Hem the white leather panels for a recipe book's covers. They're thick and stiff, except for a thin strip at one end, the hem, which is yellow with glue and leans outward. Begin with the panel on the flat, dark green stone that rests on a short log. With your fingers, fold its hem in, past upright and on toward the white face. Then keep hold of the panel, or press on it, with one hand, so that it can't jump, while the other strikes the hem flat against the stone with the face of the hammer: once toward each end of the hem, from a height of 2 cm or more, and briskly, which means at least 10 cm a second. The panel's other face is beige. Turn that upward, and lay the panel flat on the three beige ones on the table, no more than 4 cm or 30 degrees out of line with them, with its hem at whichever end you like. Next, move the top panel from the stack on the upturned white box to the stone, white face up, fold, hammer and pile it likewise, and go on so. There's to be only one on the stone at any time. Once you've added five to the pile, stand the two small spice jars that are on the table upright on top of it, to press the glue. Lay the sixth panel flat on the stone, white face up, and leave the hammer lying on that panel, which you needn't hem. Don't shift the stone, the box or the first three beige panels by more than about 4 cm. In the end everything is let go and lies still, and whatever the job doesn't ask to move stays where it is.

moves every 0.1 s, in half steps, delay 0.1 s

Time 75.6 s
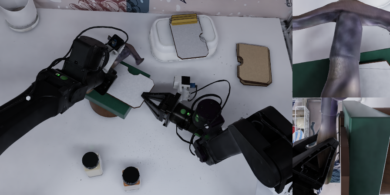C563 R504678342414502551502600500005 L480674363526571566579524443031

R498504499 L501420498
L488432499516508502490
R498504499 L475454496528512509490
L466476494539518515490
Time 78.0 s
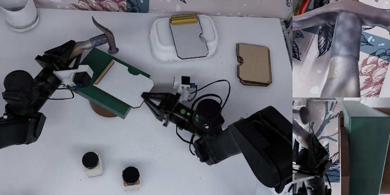C563 R504678342414502550502600500005 L460655368552492585534593488031

L490488480530514510490
L496490479521510506490
L501494483512508504490
L498502486506504502490
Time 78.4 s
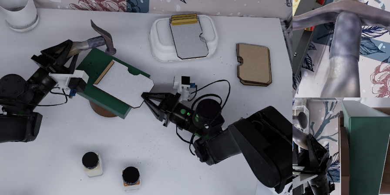C563 R504678342414502550502600500005 L459653366558483580530595498031

L496510489
L493512492
L492514494
L495514496
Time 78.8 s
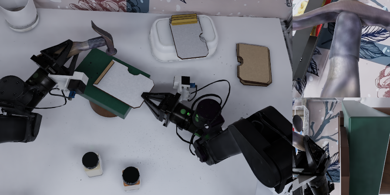C563 R504678342414502550502600500005 L459652365560481578530595501031

L497510498
L498506499
L500502500
hold
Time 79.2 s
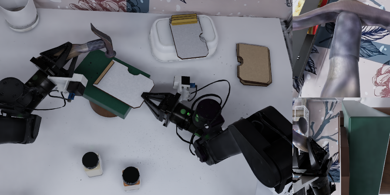C563 R504678342414502550502600500005 L459654365559482578530596500031

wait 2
L502512501499500504490
L502524501500500510490
L507552501497500520490
L510574500498500529490
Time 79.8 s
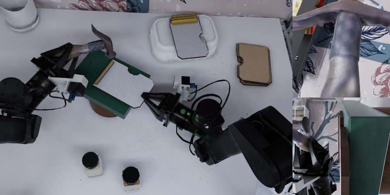C563 R504678342414502550502600500005 L459655365560483578527596500031

L514590501496500535490
L518598499495502539490
L512538497498502519490
L500494497497502498490
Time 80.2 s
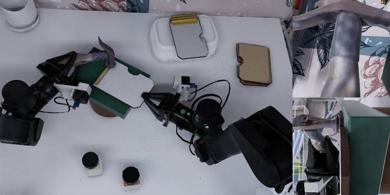C563 R504678342414502550502600500005 L460664365561490579514599502031

L494480498491502485490
L484462478492502478490
L473442459495502474490
L466428446498502473490
